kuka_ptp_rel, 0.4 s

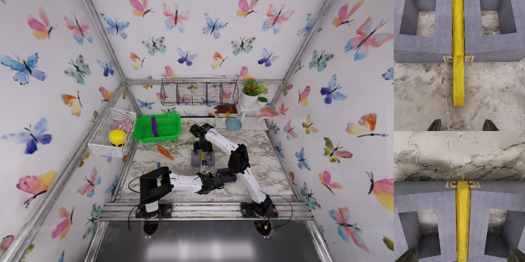R joints 43 142 137 -86 1 44, 348 14 85, -1 0 -100, -2 -100 0, 77. L joints -74 102 55 -28 -41 -68, 197 11 56, 69 -2 -73, -2 -100 0, 38. Camera -124 59 888, 64 0 -77, 0 -100 0

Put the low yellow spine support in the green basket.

R: PTP_REL {A1 0.02, A2 -0.07, A3 -0.24, A4 0.09, A5 -0.03, A6 0.01}
R: GRIP(78.3)
L: PTP_REL {A1 0.09, A2 0.20, A3 0.56, A4 -0.50, A5 0.07, A6 -0.11}
L: GRIP(37.8)
